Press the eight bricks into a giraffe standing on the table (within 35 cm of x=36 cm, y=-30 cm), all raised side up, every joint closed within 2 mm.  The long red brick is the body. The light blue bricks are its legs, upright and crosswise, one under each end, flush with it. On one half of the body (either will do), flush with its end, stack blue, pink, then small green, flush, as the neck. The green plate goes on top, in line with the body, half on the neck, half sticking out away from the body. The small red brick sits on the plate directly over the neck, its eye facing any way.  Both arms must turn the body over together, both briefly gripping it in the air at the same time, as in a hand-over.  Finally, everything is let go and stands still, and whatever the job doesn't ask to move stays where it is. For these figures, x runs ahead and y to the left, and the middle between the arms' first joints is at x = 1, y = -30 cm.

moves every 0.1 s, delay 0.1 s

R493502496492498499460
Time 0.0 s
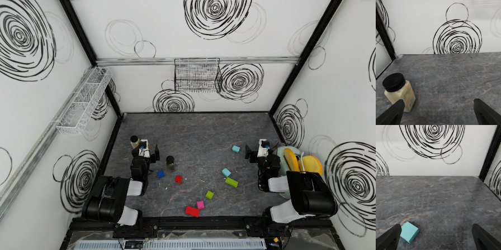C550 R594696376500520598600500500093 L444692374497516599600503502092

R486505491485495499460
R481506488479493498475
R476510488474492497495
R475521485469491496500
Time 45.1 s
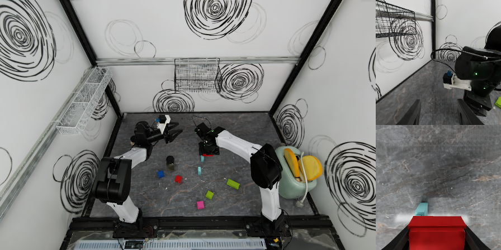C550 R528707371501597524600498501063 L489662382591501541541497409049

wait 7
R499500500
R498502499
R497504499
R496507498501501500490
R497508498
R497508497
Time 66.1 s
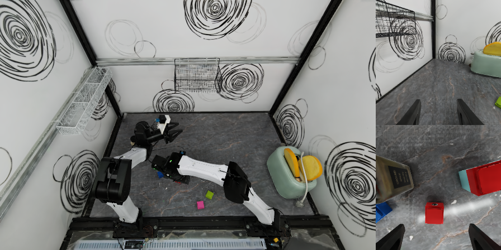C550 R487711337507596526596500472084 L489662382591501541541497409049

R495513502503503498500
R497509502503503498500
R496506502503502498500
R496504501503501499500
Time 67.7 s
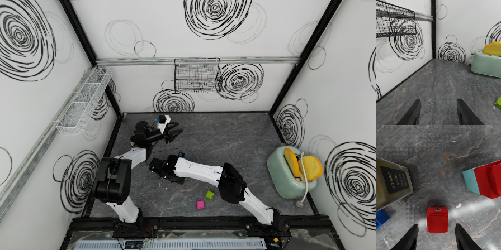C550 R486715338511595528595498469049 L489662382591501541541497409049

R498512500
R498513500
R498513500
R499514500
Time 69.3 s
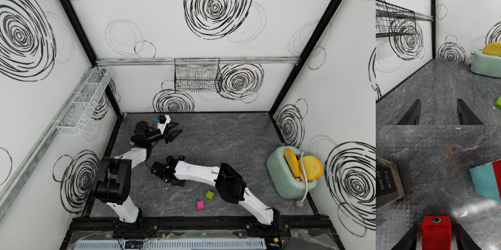C550 R486722338510595528595499469049 L489662382591501541541497409049

hold
hold
R501500500499500500460
R500499500500500500460
R500499500500500500470
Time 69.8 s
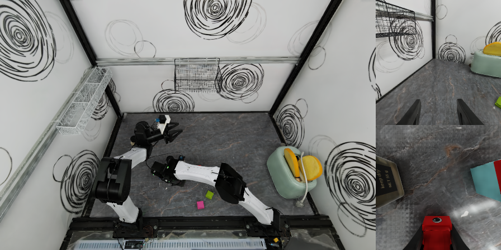C550 R486722338510595528595499470031 L489662382591501541541497409049

R500499500500500500470
R500499500500500500470
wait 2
R502486499500495500490
R503473499500490500490
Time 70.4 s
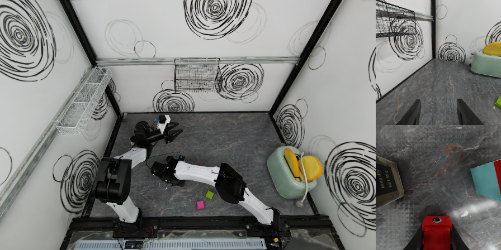C550 R486722338510595528595498470031 L489662382591501541541497409049

R513464493500483500490
R522455487500478501490
R529456482500475504490
R526463482501474508490
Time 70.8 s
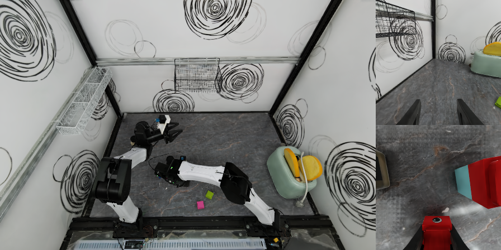C550 R494718334512595527599492485031 L489662382591501541541497409049

R514475488501479508490
R513484492501479508490
R515489495501478508490
R516489495501482507490
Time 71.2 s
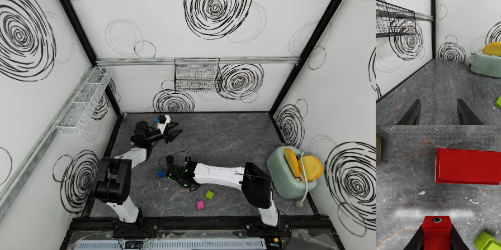C550 R504714329505596528599493507031 L489662382591501541541497409049

R517483501501481508490
R518482506502479510490
R518486506501482508490
R521486507501481508490
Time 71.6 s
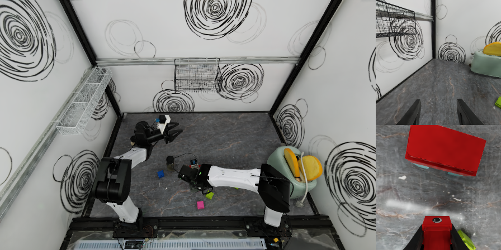C550 R515714327500596527596493525031 L489662382591501541541497409049

R520487508502478508490
R517489506502481507490
R520487507502479507490
R521487507502477507490
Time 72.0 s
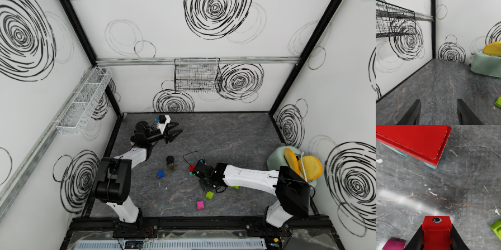C550 R526713328495597525591494541031 L489662382591501541541497409049

R518489505501480507490
R522489506501479507490
R523490506501476507490
R518491503501479506490
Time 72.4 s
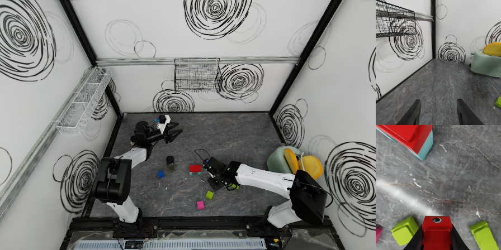C550 R536713329489597522582496557031 L489662382591501541541497409049

R521490504502478506490
R520491503502476506490
R520493502501479506490
R518494503502480506490
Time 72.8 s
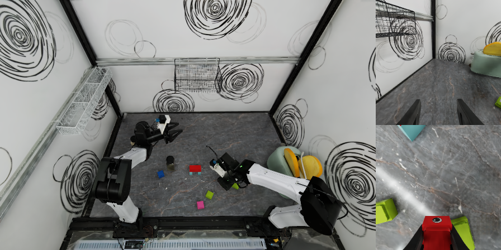C550 R547712330485597519571498570031 L489662382591501541541497409049

R513496501502481506490
R511498500501482506490
R508496501502485506490
R504495501502487506490
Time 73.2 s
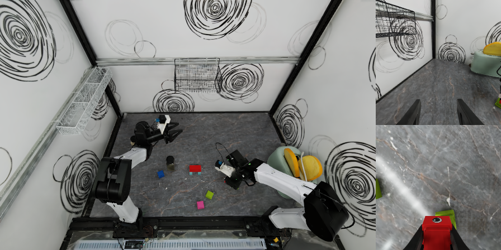C550 R554713331481597516560499580031 L489662382591501541541497409049

R501496500502490506490
R499498501502492505490
R499499501502493505490
R498500503502494506490
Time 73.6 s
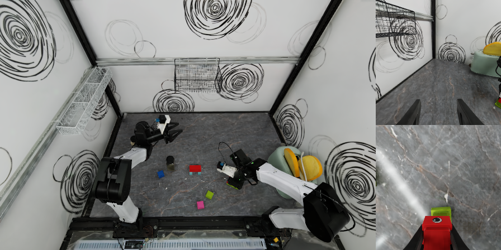C550 R557715331480597514553499585031 L489662382591501541541497409049

R499501503502495506490
R496499504502496506490
R494497504502497506490
R492495504502498506490
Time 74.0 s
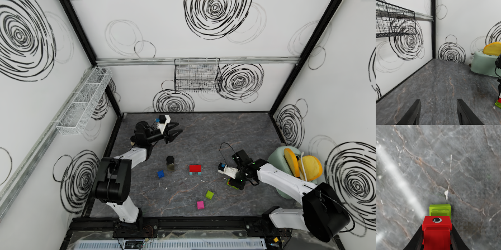C550 R558716331479597513550499587031 L489662382591501541541497409049

R493495504502499505490
R493495503501500505490
R494495503501500505490
R494496503501500505490
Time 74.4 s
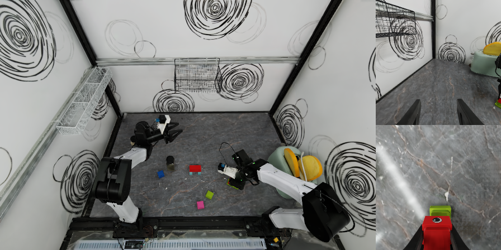C550 R558716331478597513549500587031 L489662382591501541541497409049

R496496503502500504490
R497497502
R499498501
hold
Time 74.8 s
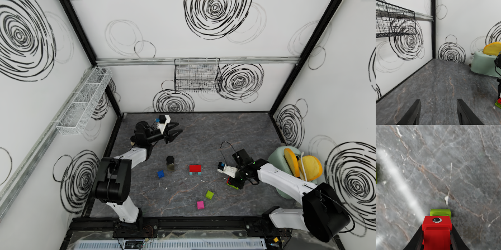C550 R556715332474596514549501587031 L489662382591501541541497409049

hold
hold
hold
hold
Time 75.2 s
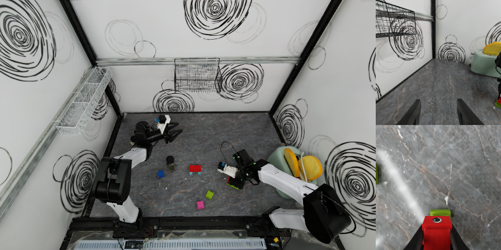C550 R556715332474595514549500587031 L489662382591501541541497409049

hold
R501501501
R502503502
R503506503
R503508503
R502508503
R500506502
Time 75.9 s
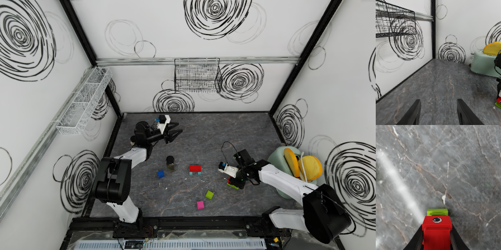C550 R558716332474595516549499587031 L489662382591501541541497409049

R499505501
R499504500
R499504499
R500504499
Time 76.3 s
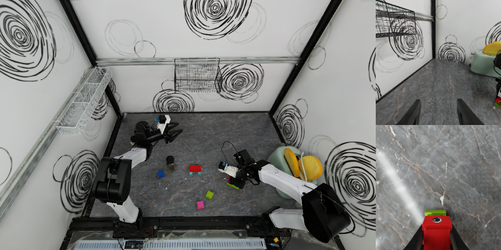C550 R558717333474595516549499587031 L489662382591501541541497409049

R500504499
R499502499
hold
hold
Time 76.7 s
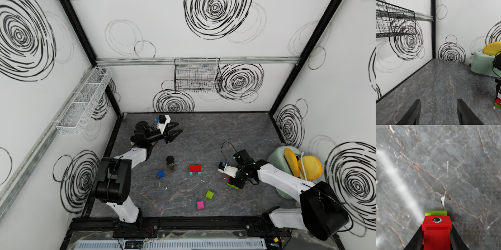C550 R558717333474595515549500587031 L489662382591501541541497409049

hold
R501505498498500499490
R502509497496500498490
R502510496496500498490
R502508497497500498490
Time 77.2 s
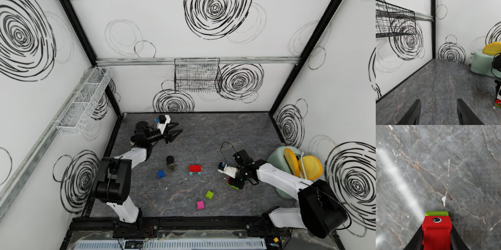C550 R558719332475596513549501587031 L489662382591501541541497409049

R504510494496500497490
R506512492495500496490
R512519485492501493490
R518525479489501490490
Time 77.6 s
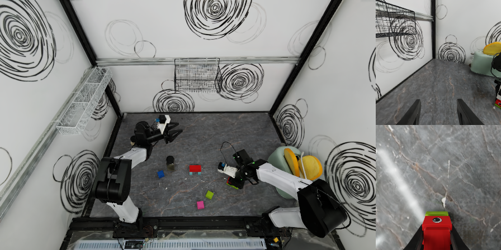C550 R557719333474596513549502587031 L489662382591501541541497409049

R523530473487501488490
R527533468486501486490
R526532468486501486490
R525531470487501486490
R518517478491500490490
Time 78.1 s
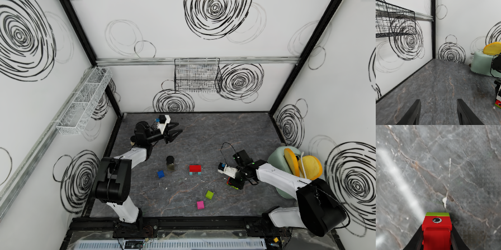C550 R558720332474596512549502587031 L489662382591501541541497409049

R512506487495500493490
R506495495499500497490
R500487502502500500490
R500488502
R501488502
R500489504
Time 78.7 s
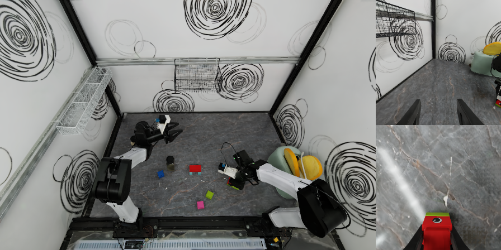C550 R558719332474596512549503587031 L489662382591501541541497409049

R500490504
R499490505
R499490505
R499491505
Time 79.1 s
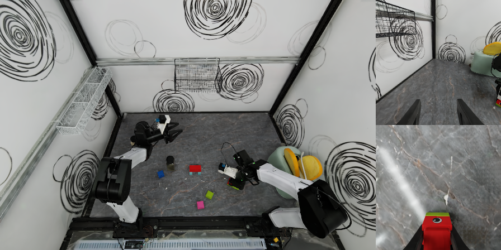C550 R558719332474596512549502587031 L489662382591501541541497409049

R500495503
hold
hold
hold
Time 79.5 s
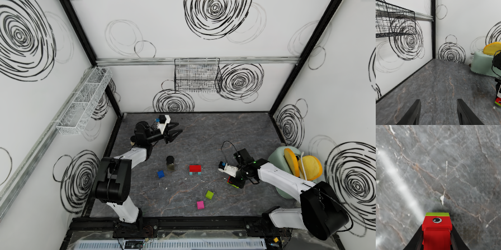C550 R558717333474596514549501587031 L489662382591501541541497409049

hold
hold
R506490503500503500490 L506508490498501503500
R511480506500507500490 L513515479496502506500
R518476509501510500490 L519523469494503510500
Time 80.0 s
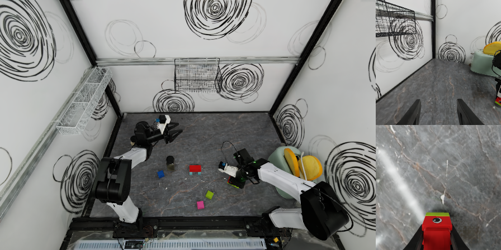C550 R558715333475596514550500587031 L490663381591503541541496409049

R523477510500511500490 L522527464494504513500
R526483507498511500490 L521530465494504515500
R519491502497508499490 L513528476494502512500
R515492501498506500490 L512532476494502514500
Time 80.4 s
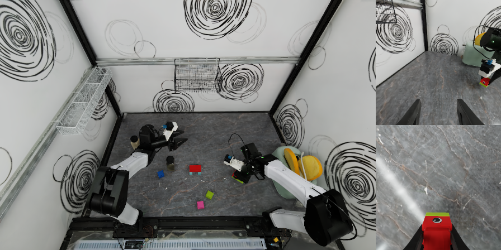C550 R564708337476595519559499580031 L497667371593512536536498407049

R513492501499505500490 L513535473494503515500
R515490504499505500490 L516536467494505517500
R511492504500504501490 L519535463494507519500
R506496502 L517536463495508521500
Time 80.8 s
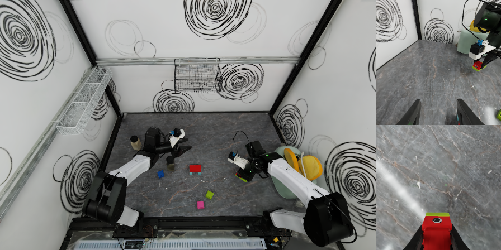C550 R568705339478596519564499577031 L502674363591526531533498405049

R502499499 L513533468496507520500
L512531469497508520500
L513527469499510521500
L511519476500509517500
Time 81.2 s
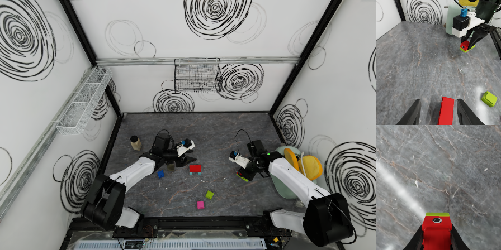C550 R569705339478596519565500576031 L508684352587544521524499403049

L512519474501511518500
L512523472501512520500
L509520478501509517500
L510525475500511518500
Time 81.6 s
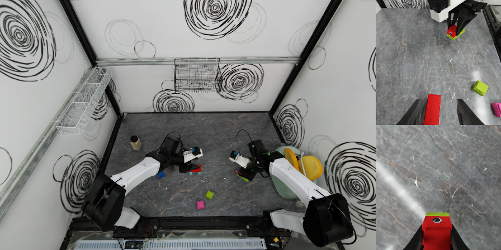C550 R570705339478596519565500576031 L513688343581558512512504401049

L510530474499513520500
L512532471500515523500
L514531467501518524500
L511530467502518524500
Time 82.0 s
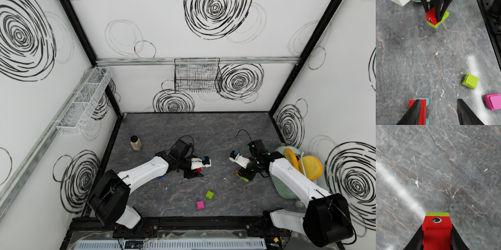C550 R569705339477595519565500576031 L519694335571571502497506400049

L509530469502518524500
L507531470502519524500
L506529472502519523500
L501523480501514518500
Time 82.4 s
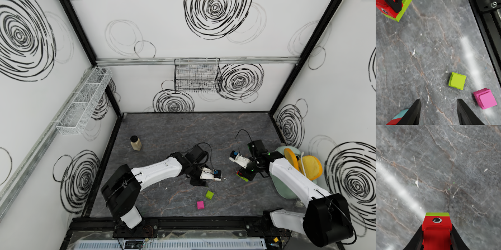C550 R569705339477595519565500576031 L525701325554584492476507403049

L498520483501512516500
L497519484500511515500
L499518485500511514500
L499518485499511513500
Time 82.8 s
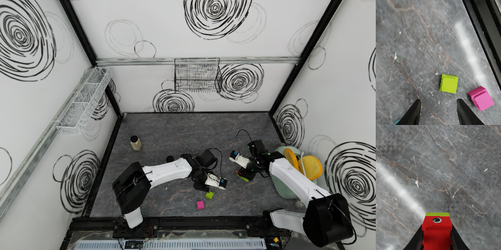C550 R569705339477595519565500576031 L527706320542590489463505407049

L496514488499508510500
L495512491499506508500
L495512493499505508500
L497514493499506508500
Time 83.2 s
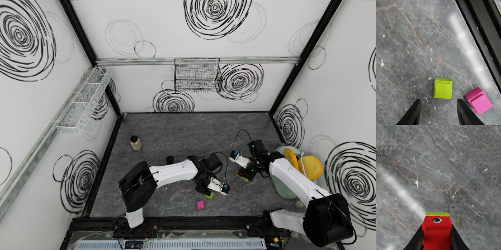C550 R569705339477595519565500576031 L528708318535593487456504410049

L498515492499506508500
L497515491498507508500
L497512492498506507500
L496509494498504506500
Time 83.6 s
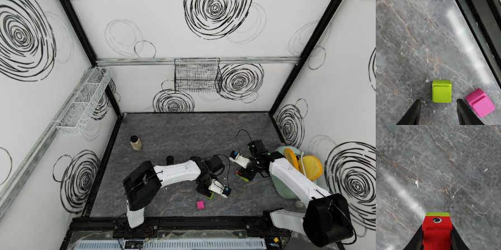C550 R569705339477595519565500576031 L529711317530594486452503413049

L495507495498503505500
L495506495498502505500
L495506495498502505500
L496506495498502505500
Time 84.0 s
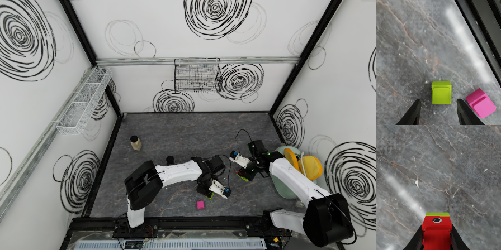C550 R569705339477595519565500576031 L528712317529595486451502413049

L496506496498501504500
L497504497499501503500
L497502498
hold
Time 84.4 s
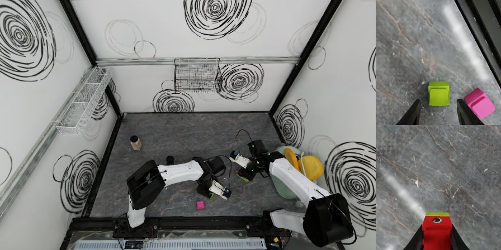C550 R569705339477595519565500576031 L528713316526595485450500413049

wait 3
L501506501
L502512501
L502514501
L501516500499499500500
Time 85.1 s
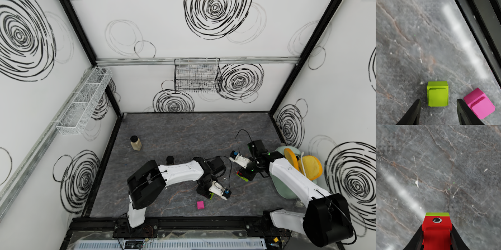C550 R569705339477595519565500576031 L528714316525596485450499414049

L499516499
L498516499
L498514498
L498514498
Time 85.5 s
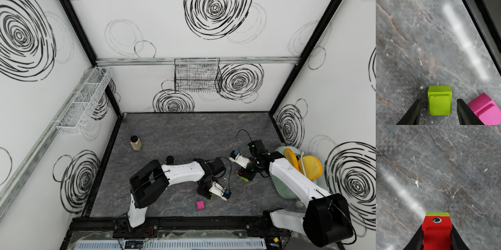C550 R569705339477595519565500576031 L528717316525596485450499414049

L498514498
L498513498
L498510498
L497507498
